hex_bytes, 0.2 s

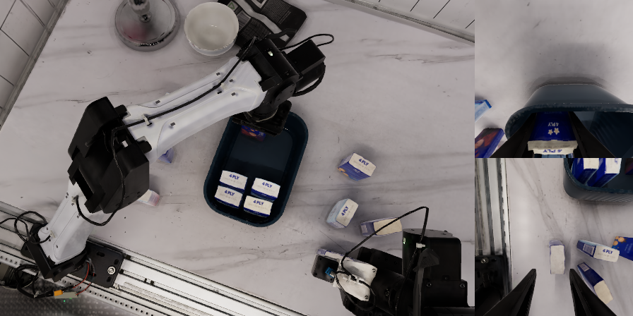R 192 644 -59, -30 94 19, 34 -8 94, 47. L 40 698 232, -2 100 3, 93 3 -36, 42. Camera 751, 0 98 22, 100 0 0

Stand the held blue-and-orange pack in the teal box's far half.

8008008008008008007AB7F37FE7F8800800800990
